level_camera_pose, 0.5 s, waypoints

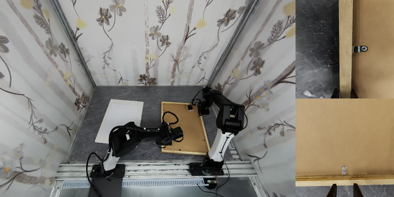R 429 819 526, 0 100 2, 11 -2 99, 17. L 116 851 316, 2 97 25, 100 0 -7, 13. Camera 880, 1 77 64, 100 -1 0
R607705382500600502511498599017 L529713329502597525600500493013

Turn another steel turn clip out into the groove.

R597705397500600503581498559016 L529713329501597525600500493000
